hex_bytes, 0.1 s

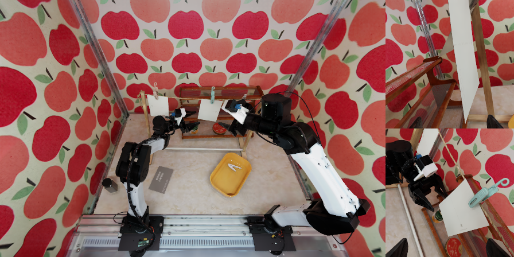R 129 429 421, -68 35 65, 46 -48 75, 77. L 17 586 554, 95 -20 23, 27 24 -93, 59. Camera 882, 0 77 64, 100 -1 0

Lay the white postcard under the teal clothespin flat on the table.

8008008008008008002CF7E07BB88B7418358395F3
